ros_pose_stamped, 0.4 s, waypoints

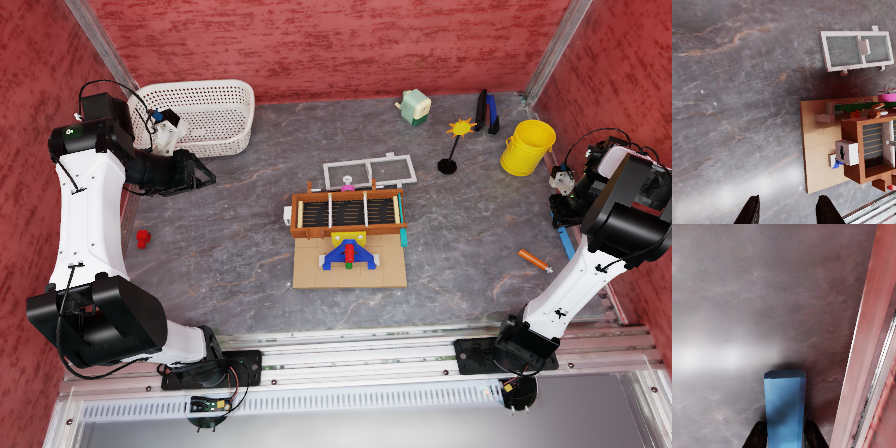R 294 -517 14, -1 -8 -100, 1 -100 8, 18. L 309 285 243, 37 -44 -82, -13 -89 43, 32. Camera -133 34 831, 49 0 -87, -5 -100 -2
right_pose: {position: {x: 0.2940, y: -0.5170, z: 0.0145}, orientation: {x: 0.999, y: 0.005, z: -0.005, w: 0.041}}
right_gripper: {position: 0.0183}
left_pose: {position: {x: 0.3086, y: 0.2850, z: 0.2426}, orientation: {x: 0.953, y: -0.019, z: 0.198, w: 0.230}}
left_gripper: {position: 0.0318}

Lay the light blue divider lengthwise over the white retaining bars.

right_pose: {position: {x: 0.2939, y: -0.5168, z: 0.0334}, orientation: {x: 0.999, y: 0.005, z: -0.002, w: 0.040}}
right_gripper: {position: 0.0000}
left_pose: {position: {x: 0.3168, y: 0.2149, z: 0.2744}, orientation: {x: 0.936, y: -0.092, z: 0.165, w: 0.296}}
left_gripper: {position: 0.0356}
